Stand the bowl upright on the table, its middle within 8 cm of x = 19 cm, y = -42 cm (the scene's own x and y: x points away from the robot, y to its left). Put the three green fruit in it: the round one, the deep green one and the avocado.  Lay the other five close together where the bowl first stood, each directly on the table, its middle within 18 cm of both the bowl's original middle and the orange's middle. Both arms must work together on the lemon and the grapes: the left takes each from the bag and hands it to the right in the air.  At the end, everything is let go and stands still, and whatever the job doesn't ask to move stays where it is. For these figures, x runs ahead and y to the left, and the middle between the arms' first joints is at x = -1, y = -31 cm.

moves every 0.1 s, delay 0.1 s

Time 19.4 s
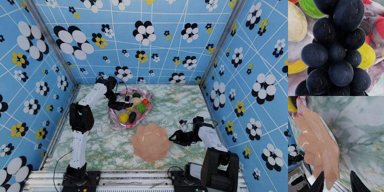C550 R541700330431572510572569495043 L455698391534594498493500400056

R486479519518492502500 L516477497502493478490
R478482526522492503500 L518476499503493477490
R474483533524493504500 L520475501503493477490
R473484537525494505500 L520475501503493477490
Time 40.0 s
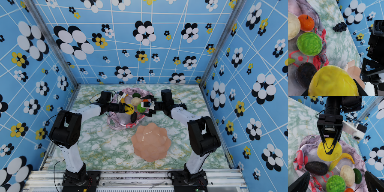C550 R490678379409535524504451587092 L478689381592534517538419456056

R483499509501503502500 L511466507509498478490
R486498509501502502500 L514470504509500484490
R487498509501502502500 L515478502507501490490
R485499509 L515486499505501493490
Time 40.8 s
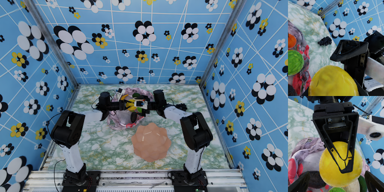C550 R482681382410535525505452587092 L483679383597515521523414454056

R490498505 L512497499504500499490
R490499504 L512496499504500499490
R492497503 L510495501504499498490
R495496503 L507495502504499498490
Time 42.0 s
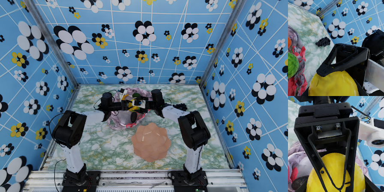C550 R479681384410534527507450586067 L486678382597513522523415452056

R498500498500499501460
R498500497499499500460
R498501497
R498501497
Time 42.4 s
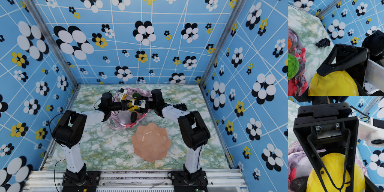C550 R479680384410534527507449586067 L486678383597513523523416451056

R498501496
R499502496
R499502496
R499502496
R499502497
R499502497
R499502497
R499502497
R499501497
R499501497
R499501497
R499500498
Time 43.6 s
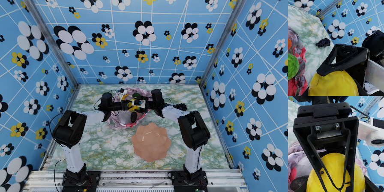C550 R479680384410534527507450586067 L486678383597513523523415452056

R499500498
R499500498
R499500498
R499500498
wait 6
L501499500501501500538
L501499500501501500538
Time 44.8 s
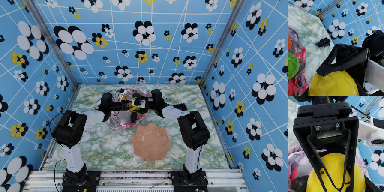C550 R479681384410534526507451587067 L486678382597513522523416451062

L500499500500500500531
R508496512506504500490 L496501504495499500500
R510496516507505500490 L495502505493498500500
R509496515507505500490 L496501504493498500500
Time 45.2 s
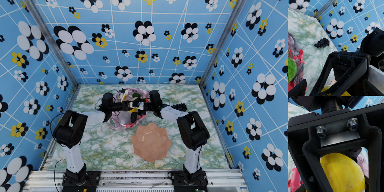C550 R476681379408535519502456590067 L488677381597512521522419445092

R508496514507505500490 L497502502493499500500
R511496510506504499490 L491502501494499500500
R513496503504503499490 L486501499495499500500
R524495498 L477499496
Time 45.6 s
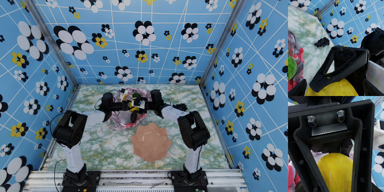C550 R479681383409534524506452588067 L486678382597513521522417449092

R534492494 L471498491
R535491494500501494490 L470498487498500502479
R531493493497501488490 L474497485499500504479
R526501494493501482490 L483499485498499508489
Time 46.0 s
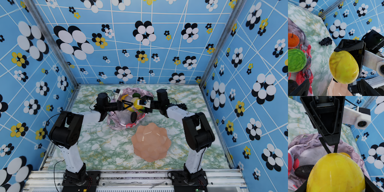C550 R490680385412538529508451587067 L477678382596515524524415453072

R527507498491503478490 L488504485496498512500
R532512501490505476490 L492508487493496516500
R537518501488506474490 L494510492491494519500
R538522500487507473490 L496508495491493521500
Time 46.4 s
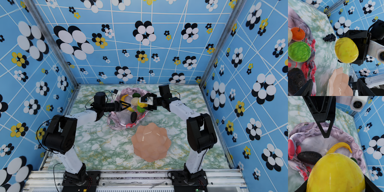C550 R497678388422555531502452588067 L474679380593527525535416460072

R537526499485507472490 L496508495491492523500
R538531498484507472490 L497510492490492524500
R539532497483507472490 L495511491490492524500
R540530497484507472490 L494511491489491524500
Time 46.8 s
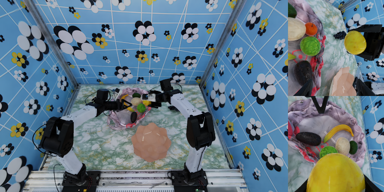C550 R507682392440574532498459591067 L475681380584547527554421470072

R541527497484507472490 L493511491489491524500
R541525496485507472490 L493511491489491524500
R543525496485507472490 L493513492489491525500
R543526495484508472490 L493517492488491525500
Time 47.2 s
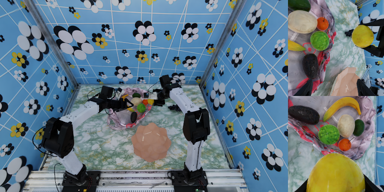C550 R516686397462588529496467594066 L476680379571565528571432481072

R542527494484508472490 L492523492486491525500
R537528492484508472490 L490525491485490526500
R534528489484507473490 L489524490485490526500
R529533488487505479490 L489521489486490526500
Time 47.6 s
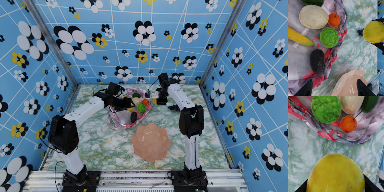C550 R526692401487596524497475597066 L477683379553581525584447492072

R526538486489504485490 L488520489486490526500
R518542485491502491490 L487520488486490525500
R511543487493501494490 L486519488487490523500
R507537491495501496490 L485517487488492520500
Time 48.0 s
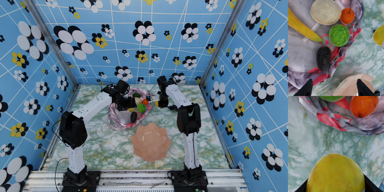C550 R531702399497598519497481598066 L478686380536591520593463503072

R505531494496501497490 L486517487489493518500
R504527494496501498490 L487516488491494516500
R504526492495501497490 L488516488491495515500
R505523490494501497490 L489513488493496512500
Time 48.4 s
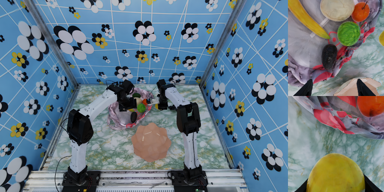C550 R531708400497598520497480598066 L477689379524596515596475510072

R505521489494501497490 L490513490495497510500
R505520488494501497490 L491513490496498508500
R505520487494501497490 L493515492496498507500
R505520487494501497490 L493518492496499506500
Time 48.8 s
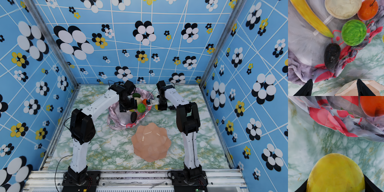C550 R531711400497598521497479598066 L477690378521597514597478512072

R505520487493501497490 L494520492496499506500
R505518487493501497490 L494519492497499506500
R505516487493500497490 L494516492497499505500
R505514487493501497490 L493514493497499505500
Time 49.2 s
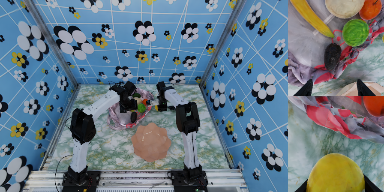C550 R531713401497598521497479598066 L477692378520597514597478512072

R505513486493501497490 L493512493497499505500
R505513486493501497490 L493511493497500505500
R505513486493501497490 L492512492496500506500
R505512486494500498490 L493510493497500505500
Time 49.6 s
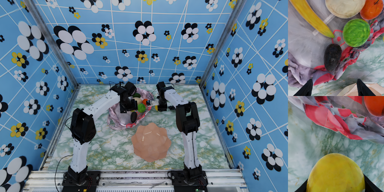C550 R531714400498598520497480598066 L477693378519597513597479512072

R504509488495500498490 L494508493497500504500
R502504492496500499490 L496505494498500503500
R501499497 L498501497
hold
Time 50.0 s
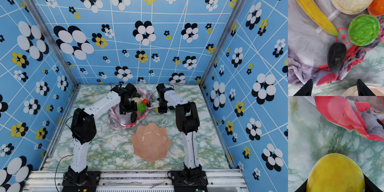C550 R532716397499599516497484599066 L476695376516598511598483513072

hold
R500498501
R500498502
R499498502
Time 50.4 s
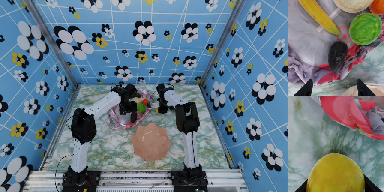C550 R532716397500599514497486599066 L476695376515598511598484513072

R500499503
R500499503
R500499502
R500499502
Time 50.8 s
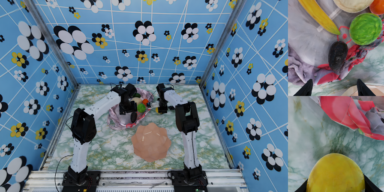C550 R532716397500599514497486599066 L476696376515598511598484513072

R500499502
hold
R500499501501500500521 L503505502500498499500
R500499501501500500521 L505511502500497499500
R500494500501500500518 L509524504500495499500
R500488499 L512535505500493498500
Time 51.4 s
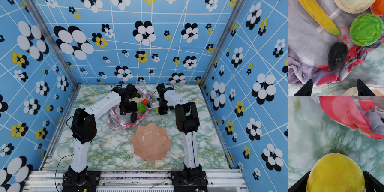C550 R532716397500599514497486599086 L476697377515598511597483515072

R500473496 L511543505500495499500
R500459494 L510544507501496499500
R500462494 L508528508502498498500
R501455489 L507521508503499498500
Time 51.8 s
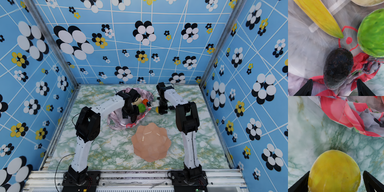C550 R532711397500599514497486599086 L479711377514599509597484520072

R502451483 L507519508503499498500
R501457484 L505517505
R500461485502505502500 L503514502
R500468486502511503500 L501508500
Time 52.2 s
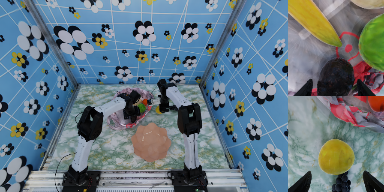C550 R533701394499599515498485599086 L480715379515598511596483520072

R499474486501517505500 L501503500
R499477486501521506500 L500503500
R499481485501524507500 L499503499
R499484484501525508500 L499502499
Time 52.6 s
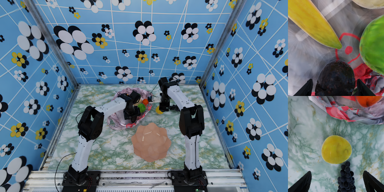C550 R533696392499599516516484597086 L481716379516598511596482520072

R498485484501526509500
R497485486502526509500
R496485488503526510500 L501499500500501500460
R496485488504526510500 L500499500500501500460
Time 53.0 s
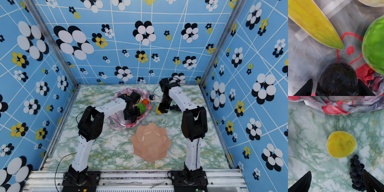C550 R534695387498599515541487590086 L480716379516598512596482520053

R495486489504526511500 L500499500500500500460
R495485489504526511500 L500499500500500500460
R494486490504526511500 L500499500500500500460
R494486490504526511500 L500499500500500500460
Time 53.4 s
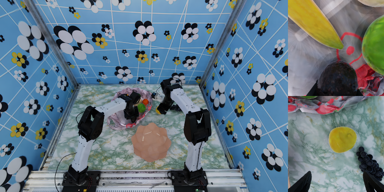C550 R535693384497598517563489577086 L480716379516598512596482520045

R494487490505526511500 L500495500
R493487489505525511500 L500490500
R494487490505525510500 L500477500
R494486491505525510500 L500464500
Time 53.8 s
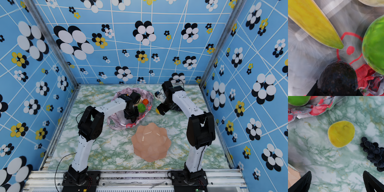C550 R536692380495598520581492558086 L480716378515598511596483520045

R494488493505522509500 L501455501
R493489494504518508500 L501454500
R493490495504514507500 L499456498
R493491496504511506500 L498461497
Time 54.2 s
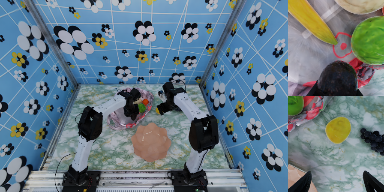C550 R536690378494597522592496540086 L481707380515598511596483520045

R494492496504508505500 L498464497
R494491498505506504500 L498467497
R494491499505504504500 L499469498
R493491499505503504500 L499471499
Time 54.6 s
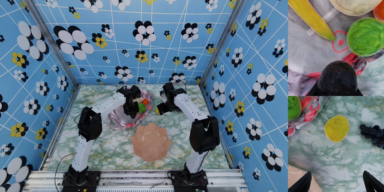C550 R536690377494597522594498533086 L481702379514598510597484520045

R493491499504502503500 L499472499502500498490
R493492499504502503500 L500472500503500498490
R494492498504502503500 L500472500503500498490
R494492499504501503500 L500475500503500498490
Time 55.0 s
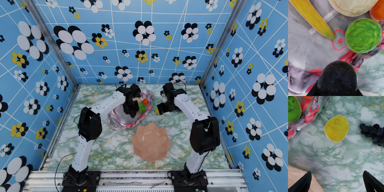C550 R536690377494597523595499530086 L481699379514599510597484521045

R495492499504501502500 L500478500503500498490
R495494501503500502500 L500481500502500498490
R496495500503499502500 L500481500503500498490
R497496500 L501481501503500498490
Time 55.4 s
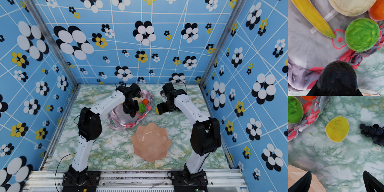C550 R535688376493597525596500529086 L480698379514599509597485521045

R498497500 L501482501503500498490
R498498501 L501483501503500498490
L500487501503500498490
L500493500
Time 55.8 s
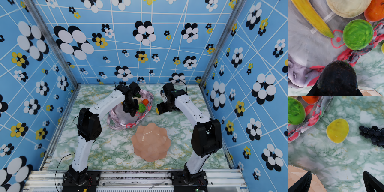C550 R535687377492596527596500529086 L481693379515598512596483520045

hold
L500504500
L500505500
L500505500
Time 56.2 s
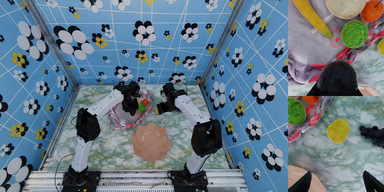C550 R535687377492596527596500529086 L480692379516598513596482520045

L500505500
L500505500
L500505500
L500505500
L500505500
L500504500
L500503500
L500503500
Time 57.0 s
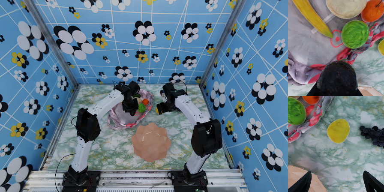C550 R535687377492596527596500529086 L480693379516598512596482520045

L500502500
L500502500
L500502500
L500502500
hold
L502502495500502500490
L505502491500504500490
L510501479502508499490
L516494472505512497490
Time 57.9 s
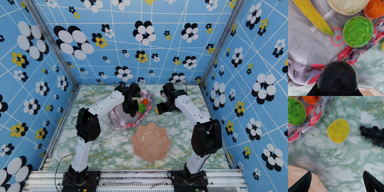C550 R535687377492596527596500529086 L481697376514599510597484518044

L519487467508515495490
L523478469511516493490
L523477471511516492490
L523480472511516493490
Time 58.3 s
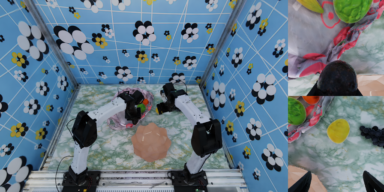C550 R535687377492596527596500529086 L487697362517598510598482501044

L522484472510516493490
L522485471510516493490
L522484471510516493490
L522483470510516493490
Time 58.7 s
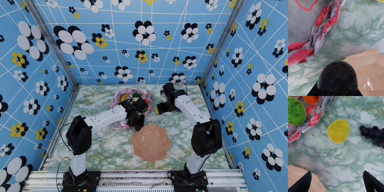C550 R535687377492596527596500529086 L493697350522597512597480484044

R495501501500500500461 L523483470510515493490
R489501503501499501461 L522484470509515493490
R477502507504497502480 L522487471509515493490
R468502511506495503500 L522489471509515493490
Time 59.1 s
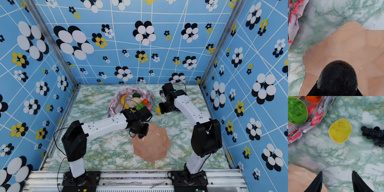C550 R532688376491596527595500532048 L499697338527595513592479466044

R461502515508495504500 L520496475509514493490
R460502517508495504500 L519502479508513492490
R459501519509496505500 L514512490507508493490
R459498521510496506500 L512518499506504493490
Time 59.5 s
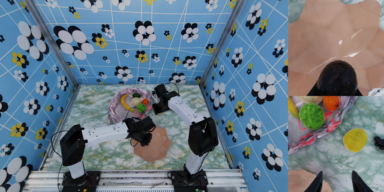C550 R519690378486594530591501540048 L503702328530595512586479453044

R458494523511496506500 L511517506505502493490
R457491525512496507500 L512516508504501493490
R456491525512496507500 L512516507504501494490
R456491524512496507500 L509517506503501496490
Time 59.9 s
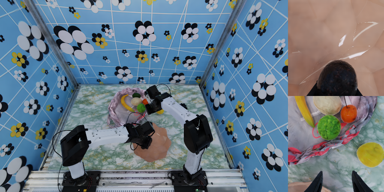C550 R506691381479591535588502547048 L504710328533593514585478452044

R456491524512496507500 L508510506503501496490
R455490525512496507500 L508502506502501496490
R455490525512496507500 L507498505502501496490
R455489525512496507500 L505498504502500497490
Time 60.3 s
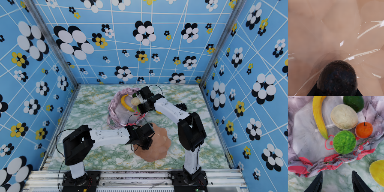C550 R493692384472588540584502554048 L505712329534593515584477452044

R456490525512497507500 L504499503
R458490525512497507500 L504499503
R469489522510499506500 L503498503
R474490521510499506500 L502499503
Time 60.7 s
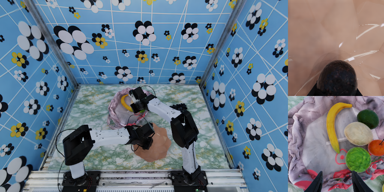C550 R481694388466584543580502560048 L506712329536592516584476451044

R478491521509499505500
R478492521509499505500
R478492520509499505500
R482491516508499504500
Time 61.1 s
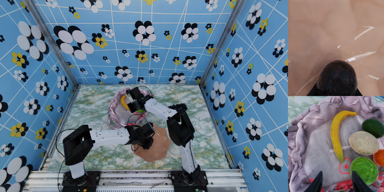C550 R476695390464582545579502561048 L506712329536592517584476451044

R485491516508500504500
R487490517507500504500
R488492517506501503500
R488493517506501503500
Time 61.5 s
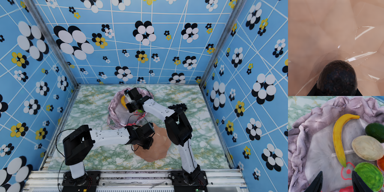C550 R473696392462580546578502562048 L506712329536592517584476451044

R488494516506501503500
R489494514505501503500
R491491513505501503500
R492489512505501503500
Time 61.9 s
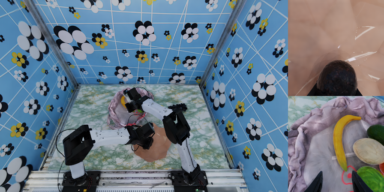C550 R472698393462581546578502562048 L506712329536592517584476451043

R493488511505501503500
R494489511505501503500
R494490511505501503500
R495491509505501502500
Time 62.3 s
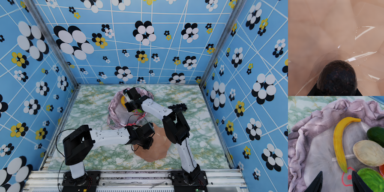C550 R471696394461579547578502562048 L506712329536592517584476451043

R497494507503501501500
R499497504
R500499502
hold
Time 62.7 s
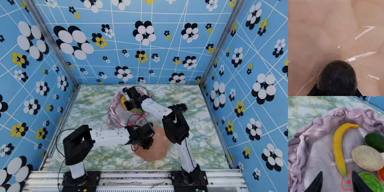C550 R470695396460577550579501562048 L506712329536592517584476451043

hold
hold
L500499500500501500522
L500500500500500500522
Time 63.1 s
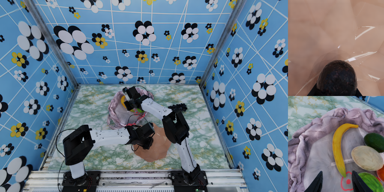C550 R470695396461577550579501562048 L506712329536592517584476451045

L500500499500500500520
hold
hold
hold
